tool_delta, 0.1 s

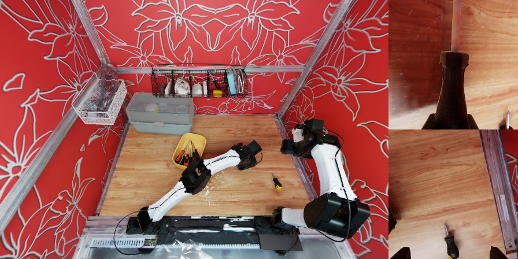R 472 676 416, 11 91 41, 97 -1 -25, 70. L 315 852 432, 44 87 21, 88 -47 10, 26. Camera 890, -1 77 64, 100 1 0

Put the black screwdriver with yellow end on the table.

R500500500500500500501 L493498520497498499474
